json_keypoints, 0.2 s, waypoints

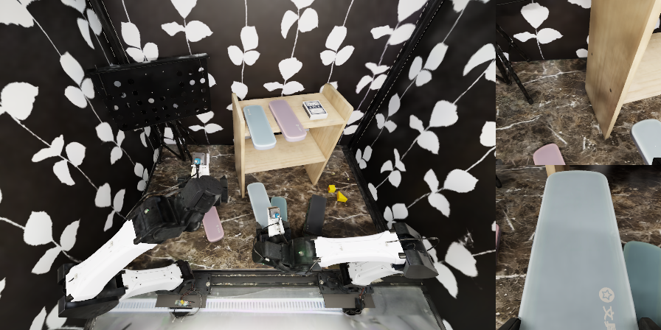R 164 -7 183, 85 21 -48, 21 -98 -5, 74. L 215 188 389, 90 -7 -44, -7 -100 1, 88. Camera -138 79 887, 64 -2 -77, -1 -100 1
{"right": {"points": [61.9, -31.7, 241.4, 154.1, 39.0, 185.7, 173.7, -52.5, 180.8]}, "left": {"points": [107.5, 195.8, 441.9, 211.2, 134.0, 389.4, 218.7, 242.0, 388.6]}}

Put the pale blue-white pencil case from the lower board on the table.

{"right": {"points": [51.0, 31.1, 129.4, 154.6, 75.9, 80.4, 162.1, 22.8, 77.4]}, "left": {"points": [108.5, 195.8, 443.4, 211.8, 134.2, 389.7, 219.3, 242.4, 389.5]}}
